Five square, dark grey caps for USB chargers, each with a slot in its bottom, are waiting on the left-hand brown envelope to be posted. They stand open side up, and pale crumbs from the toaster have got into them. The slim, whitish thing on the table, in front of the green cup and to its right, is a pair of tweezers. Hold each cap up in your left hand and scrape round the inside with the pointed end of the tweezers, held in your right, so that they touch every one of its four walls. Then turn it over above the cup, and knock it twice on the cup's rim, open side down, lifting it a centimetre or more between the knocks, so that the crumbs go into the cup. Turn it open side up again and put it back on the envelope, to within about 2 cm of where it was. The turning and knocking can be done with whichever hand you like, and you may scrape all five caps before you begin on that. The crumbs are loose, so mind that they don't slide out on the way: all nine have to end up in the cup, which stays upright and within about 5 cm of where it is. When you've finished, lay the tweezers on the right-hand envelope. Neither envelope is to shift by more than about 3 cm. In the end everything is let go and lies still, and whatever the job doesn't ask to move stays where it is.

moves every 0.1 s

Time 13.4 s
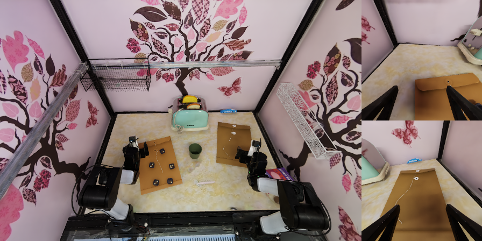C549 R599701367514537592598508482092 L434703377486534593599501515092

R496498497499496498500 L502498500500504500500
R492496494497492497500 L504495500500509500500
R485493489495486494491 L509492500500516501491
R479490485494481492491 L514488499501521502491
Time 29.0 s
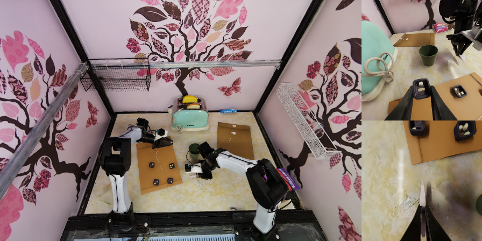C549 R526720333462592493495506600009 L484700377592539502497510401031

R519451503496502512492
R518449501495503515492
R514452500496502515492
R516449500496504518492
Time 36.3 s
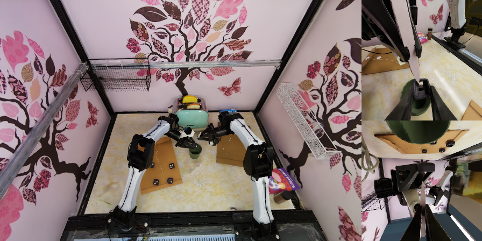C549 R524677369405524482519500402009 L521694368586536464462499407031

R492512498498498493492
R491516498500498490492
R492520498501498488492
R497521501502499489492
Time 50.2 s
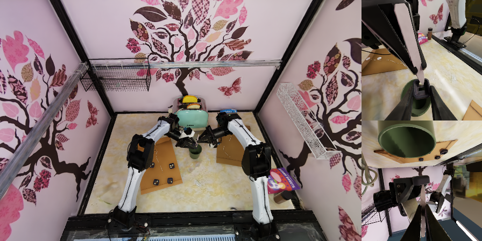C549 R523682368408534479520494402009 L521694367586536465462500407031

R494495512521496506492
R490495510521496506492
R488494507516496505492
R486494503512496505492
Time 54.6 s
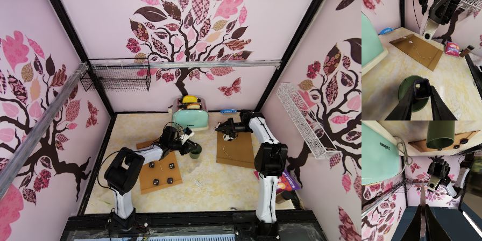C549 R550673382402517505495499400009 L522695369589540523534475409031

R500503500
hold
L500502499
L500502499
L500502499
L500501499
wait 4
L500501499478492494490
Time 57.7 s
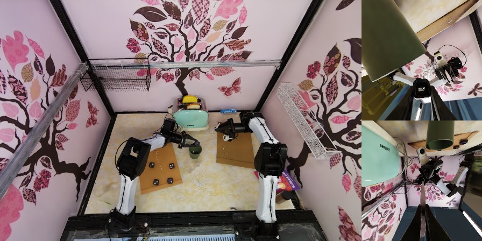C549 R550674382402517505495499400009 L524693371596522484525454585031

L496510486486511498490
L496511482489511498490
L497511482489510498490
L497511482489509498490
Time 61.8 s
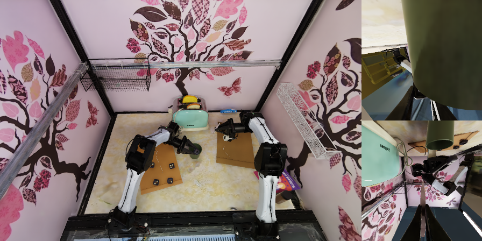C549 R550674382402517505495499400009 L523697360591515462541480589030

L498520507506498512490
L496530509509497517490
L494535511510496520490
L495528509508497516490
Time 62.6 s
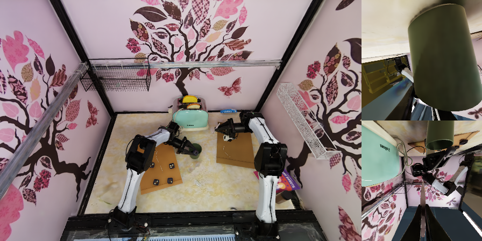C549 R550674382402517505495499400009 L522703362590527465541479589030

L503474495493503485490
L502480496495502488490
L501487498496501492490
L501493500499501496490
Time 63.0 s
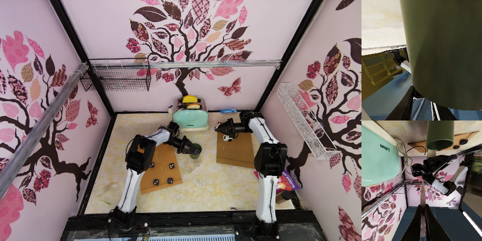C549 R550674382402517505495499400009 L523698361591516462541480589030

L500496500
L500497500
L501498502
L501499502
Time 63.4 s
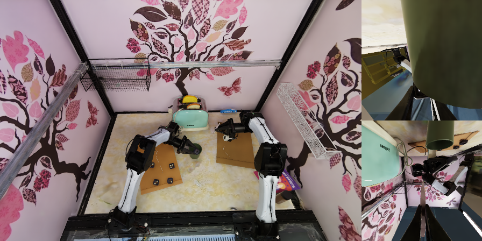C549 R550674382402517505495499400009 L523697360591515462541480589030

hold
L500502500
L500504500
L500504500
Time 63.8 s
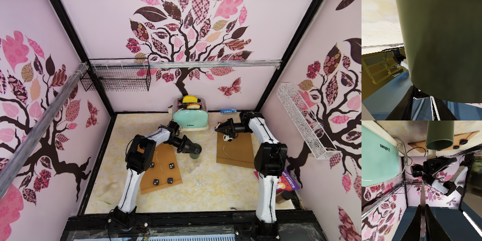C549 R550674382402517505495499400009 L523696361591515461541479589030

L500504500
L500504501
L493499491506501497490
L486493481514502494490
L478488470519503492490
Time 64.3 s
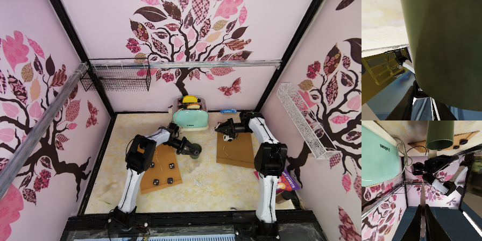C549 R550674382402517505495499400009 L522697359591514461542475587030

L474477464523503490490
L479472474521502491490
L485476486537504484490
L492485495552506477490
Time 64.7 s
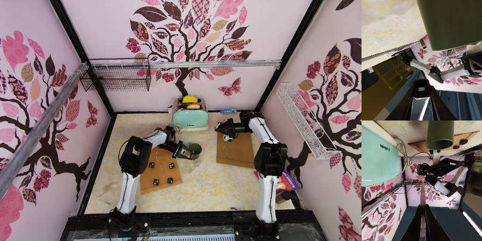C549 R550674382402517505495499400009 L517693350591514460541448575030

L494492496564509472490
L495493497571510469490
L495492498575510468490
L496492500578510467490
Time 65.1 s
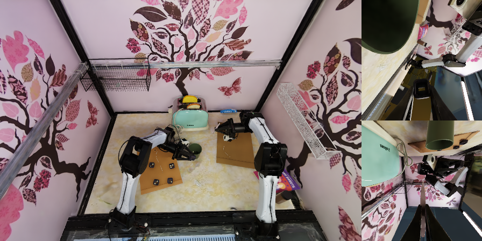C549 R550674382402517505495499400009 L517693349590514459525406523030

L497492501579510466490
L497492501580510466490
L496492500581511465490
L496491500582511465490
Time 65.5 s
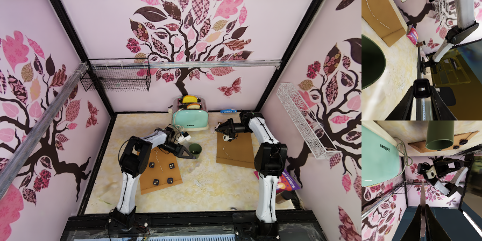C549 R550674382402517505495499400009 L516693349590514459493412454030

L496490500582511465490
L497490501582511465490
L485484508563504477490
L473478515543497487490
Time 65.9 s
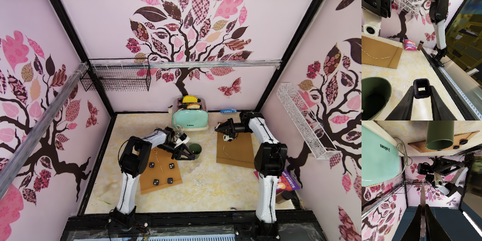C549 R550674382402517505495499400009 L515693350591514461468463413030

L468475518528492495490
L463480521520490500490
L462490520516489504490
L462498520513489506490
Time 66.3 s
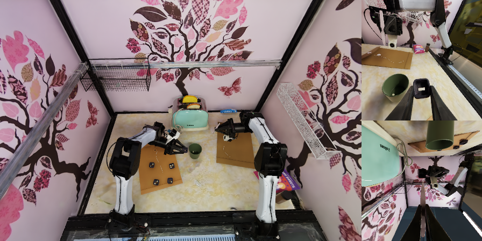C549 R550674382402517505495499400009 L504687357595516474477480405030

L460506519511488507490
L460509520511488507490
L462511519511489507490
L463514520512489507490
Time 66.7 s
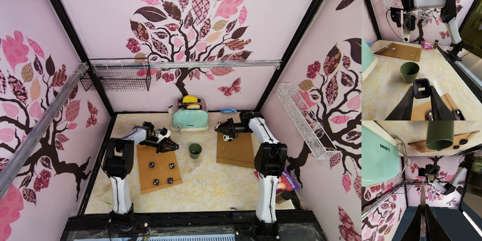C549 R550674382402517505495499400009 L492691364597521488491484402030

L464517520512489507490
L465520519512488508490
L466523520512487508490
L467525521512487508490
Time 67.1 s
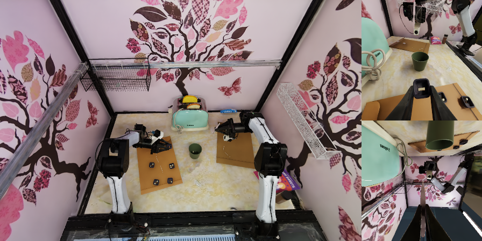C549 R550674382402517505495499400009 L482699369597526500503490401030

L468523522513487508490
L470525523514485509490
L473528521513483509490
L480521518511486508490
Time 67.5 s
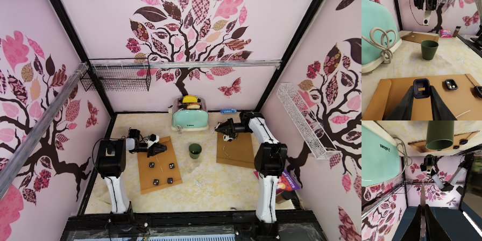C549 R550674382402517505495499400009 L474710372594530514516495401030

L485512520513487507490
L488506521515487507490
L490511514509489506490
L491511511505492505490
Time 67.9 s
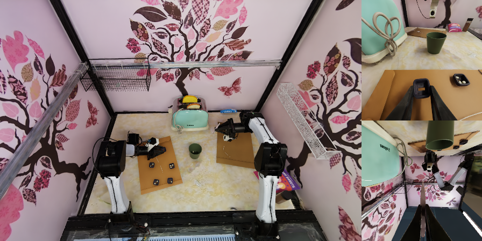C549 R550674382402517505495499400009 L472715374592533523524501403030

L492508512504494504490
L493511508501495503490
L494512505500496503490
L494512504499496503490
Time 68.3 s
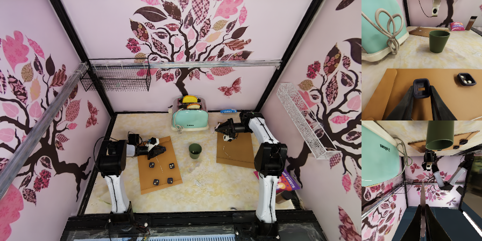C549 R550674382402517505495499400009 L472717375591533524525501403030

L494511503499496503490
L494512503499496503490
L494512502499496503490
L494513502499497503490
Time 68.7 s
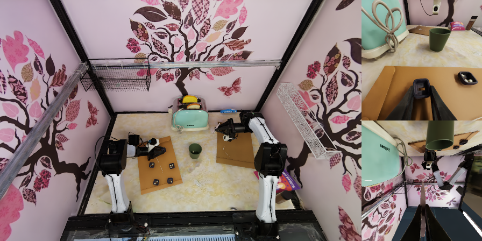C549 R550674382402517505495499400009 L472719374591533524526499403030

L494510502500497503490
L494508503500497503490
L494505503501497503490
L494504504501497503490
L494504504501497503490
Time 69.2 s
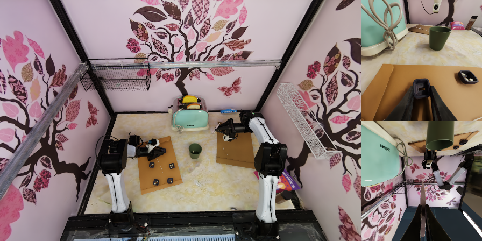C549 R550674382402517505495499400009 L472721374591534523526497403030

L494504503501497503490
L495503503501497503490
L496502502501498502490
L498502501
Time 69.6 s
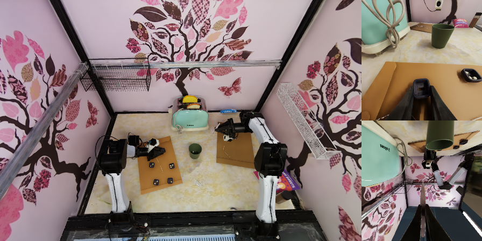C549 R550674382402517505495499400009 L471722375590536525528498404030

hold
hold
hold
hold
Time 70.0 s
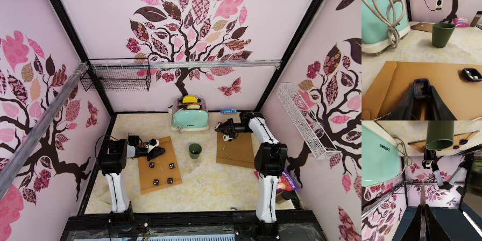C549 R550674382402517505495499400009 L471722375590536526528499404030

hold
hold
L500499499500500500522
L500499499500500500522
L500499499500500500515
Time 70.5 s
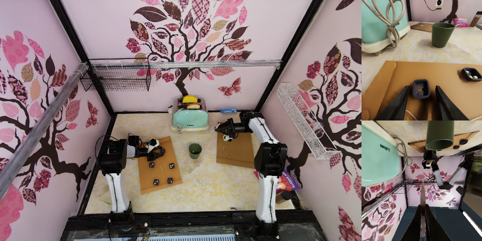C549 R550674382402517505495499400009 L471722375590536526528499404051

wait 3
L500494502502500500500
L500489503503500500500
L500480505506500500500
L500471507509500501500
L497468501509501501500
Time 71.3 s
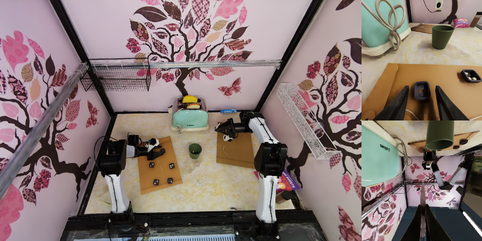C549 R550674382402517505495499400009 L471719376589535527528502404051

L493470495507502501500
L486477480504504501500
L482482468502506501500
L488486471501506500500
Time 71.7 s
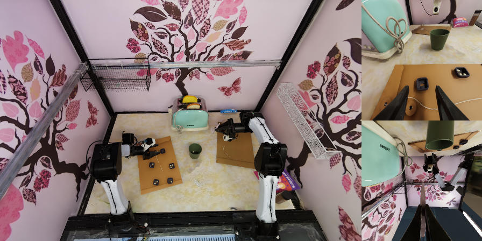C549 R550674382402517505495499400009 L465713372588537529528507404051

L489489466501507499500
L490491464502508499500
L491492467502507498500
L491492470502507498500
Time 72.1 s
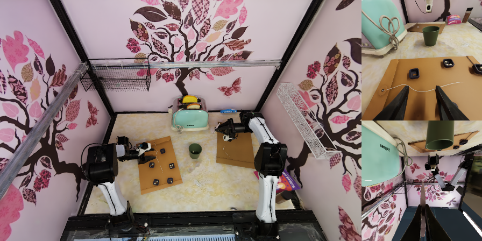C549 R550674382402517505495499400009 L460713364588539525524508403051

L495493473503507498500
L496494476503506497500
L497494481502505497500
L499494486501504497500
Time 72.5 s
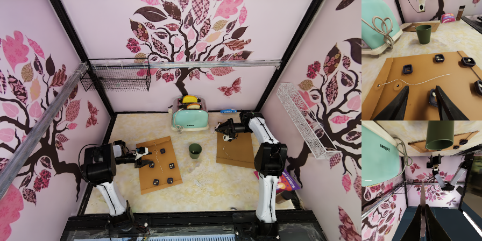C549 R550674382402517505495499400009 L457713358589539522520511403051

L501496488501504497500
L501499490500503497500
L500501492500503497500
L499503492499503497500
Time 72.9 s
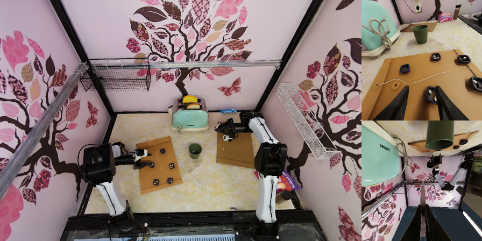C549 R550674382402517505495499400009 L456714356590539521517513402051

L499504491498503497500
L500502493498502497500
L501499495498501497500
L502498497498501498500
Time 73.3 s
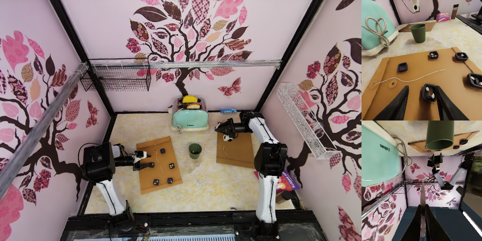C549 R550674382402517505495499400009 L455715355590539520516514402051

L502498497498501498500
L502498497497501497500
L502498497497501497500
L502498498497500498500
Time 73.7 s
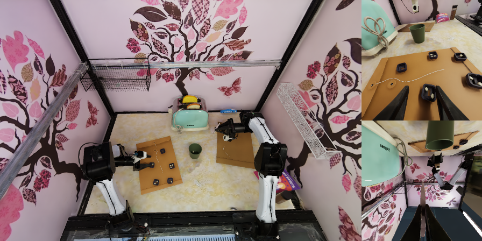C549 R550674382402517505495499400009 L456715354590538519515512402051

L501498499
L501498500
L501498500
L501498501
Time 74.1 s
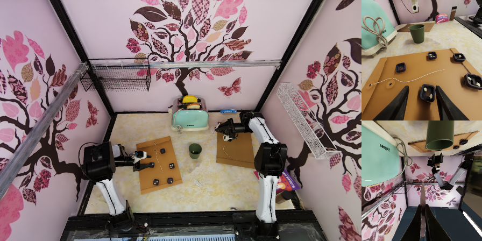C549 R550674382402517505495499400009 L456715354591538518515511402051

L501498501
L500498501
hold
L499505499498500499509
L499510497496500498509
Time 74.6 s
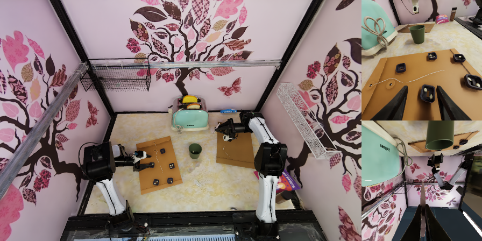C549 R550674382402517505495499400009 L456715354591537518515510402057

L498513496495500498505
L498513496495501498500
L498510496497501499500
L499509497497501499500
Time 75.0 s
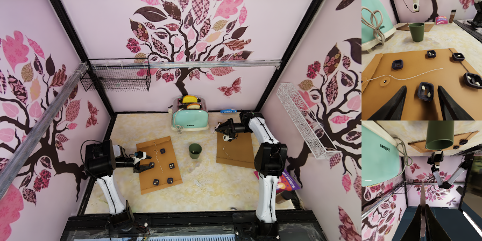C549 R550674382402517505495499400009 L456719353592536516515504401059

L500510495497500499500
L500511495496500499500
L500511495496500499500
L500508496
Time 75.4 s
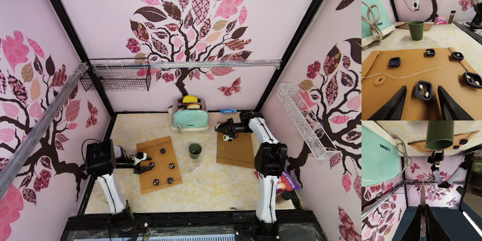C549 R550674382402517505495499400009 L456721352592536515515501401059

L500506497
L499504498
L499503498
L499503498
L499503498
L500503498
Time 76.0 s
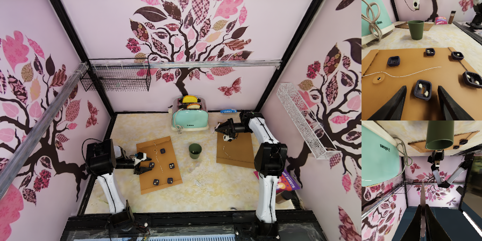C549 R550674382402517505495499400009 L456722352592536514516500401059

L500502498
L500502498
L500501499
hold
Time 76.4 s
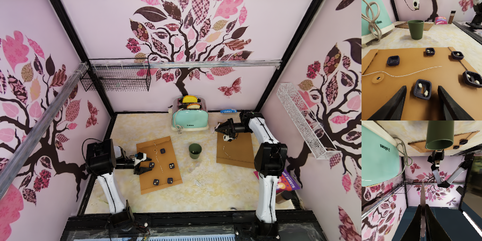C549 R550674382402517505495499400009 L456722352592536514516500401059

hold
hold
L500501499500500500460
L500501499500500500460
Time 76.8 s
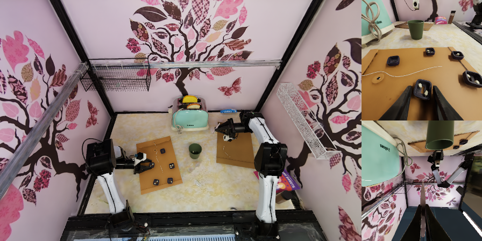C549 R550674382402517505495499400009 L456722352592536514515500401036

L500501499500500500479
L500501499500500500489
L500501499500500500489
L500500499500500500489
L500496501502500501490
L499491504504500502490
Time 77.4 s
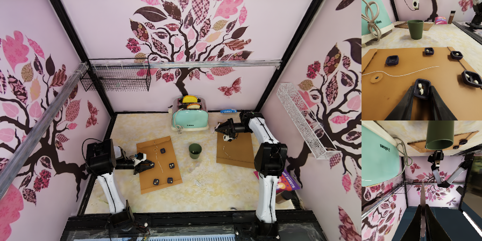C549 R550674382402517505495499400009 L456722351592535514515499401031

L498482507508500503490
L497472511513501505490
L499467510506502503490
L502467508497503501490
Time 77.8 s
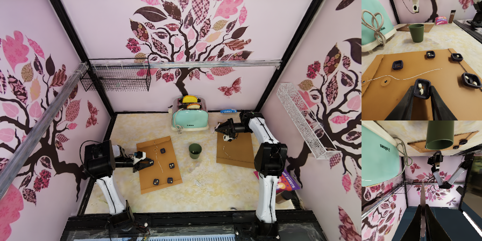C549 R550674382402517505495499400009 L455716353592536516515505401031

L513466506493507500490
L523464504492511501490
L531463501492514501490
L536465502497515502490
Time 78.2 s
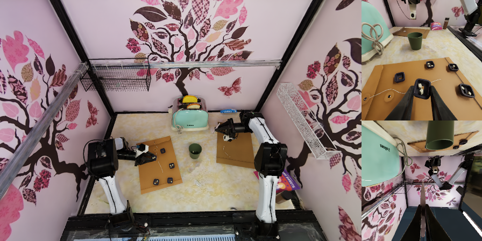C549 R550674382402517505495499400009 L461707356593536505505500400031

L536468502501515502490
L538471502505515502490
L526478502504510502490
L528481504504509501490
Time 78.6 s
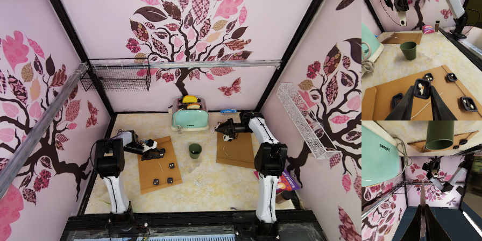C549 R550674382402517505495499400009 L472701357593536492491502400031

L532481506502508501490
L539478510503509501490
R494500498500499500492 L545480510501509501490
R488501496500498500492 L546484511499508500490
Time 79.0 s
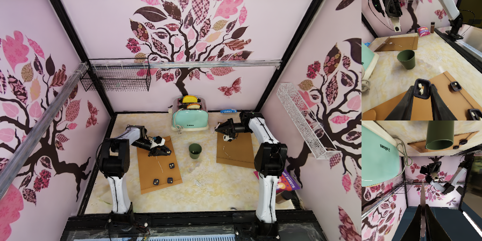C549 R550674382402517505495498400009 L484696359591538483480505402031

R485501495500496500492 L545488512497507500490
R486498496501497500492 L531492511498504499490
R480498493501495499492 L532492511498503499490
R476502491501494499492 L536491512499504499490
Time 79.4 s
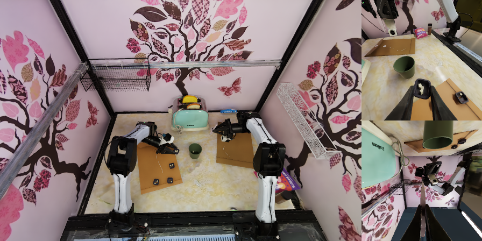C549 R545674381401517502498498400009 L494695361589538476474501404031

R470502488501492498492 L544489516500505498490
R477502490501494499492 L536491511501504498490
R476503489501493498492 L537493509500504498490
R477504489502493498492 L536494510499504498490
